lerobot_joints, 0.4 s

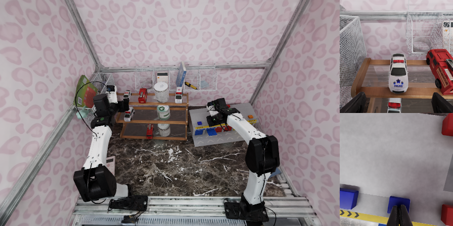R joints 16 110 95 -43 -2 -3, 470 -163 148, 48 18 -86, 34 -94 0, 0. L joints 15 80 78 -15 14 4, 445 385 359, 96 1 -29, 1 -100 1, 81. Camera -133 25 898, 66 9 -74, 8 -100 -5
{"right_j1.pos": 15.8, "right_j2.pos": 110.3, "right_j3.pos": 94.7, "right_j4.pos": -43.0, "right_j5.pos": -2.0, "right_j6.pos": -3.5, "right_grip.pos": 0, "left_j1.pos": 15.1, "left_j2.pos": 79.8, "left_j3.pos": 77.8, "left_j4.pos": -14.7, "left_j5.pos": 13.8, "left_j6.pos": 4.0, "left_grip.pos": 91}

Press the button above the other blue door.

{"right_j1.pos": 15.9, "right_j2.pos": 109.4, "right_j3.pos": 103.4, "right_j4.pos": -52.9, "right_j5.pos": -1.9, "right_j6.pos": -3.5, "right_grip.pos": 0, "left_j1.pos": 14.0, "left_j2.pos": 85.8, "left_j3.pos": 75.5, "left_j4.pos": -2.9, "left_j5.pos": 12.8, "left_j6.pos": 2.7, "left_grip.pos": 78}
